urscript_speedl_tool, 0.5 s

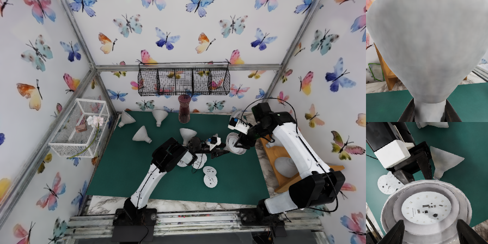R 286 641 446, -37 90 23, 50 -1 86, 68. L 249 737 457, 99 -14 -9, -8 13 -99, 33. Camera 885, 0 75 66, 100 -1 0

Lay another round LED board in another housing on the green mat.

speedl(in_tool([-0.003, 0.000, 0.003, 0.00, 0.00, -0.01]), a=5) # right
rq_move(255) # right
speedl(in_tool([0.000, 0.000, 0.000, 0.00, 0.00, 0.00]), a=5) # left
rq_move(255) # left
